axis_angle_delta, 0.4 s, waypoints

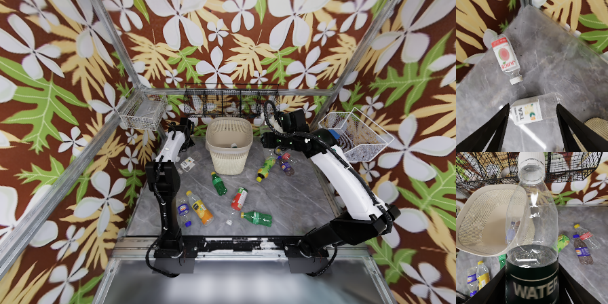R 384 -122 344, 67 26 -69, 16 -97 -20, 58. L 512 345 142, 33 33 -88, 65 -76 -4, 73. Camera -48 64 797, 63 0 -78, 0 -100 0

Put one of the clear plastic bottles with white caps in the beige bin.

right position: 3.5 3.8 5.3; rotation: 0.59 -0.72 -0.37 10.7; gripper: 1.8
left position: -0.4 4.6 -3.4; rotation: -0.19 0.12 0.98 18.2; gripper: 7.4
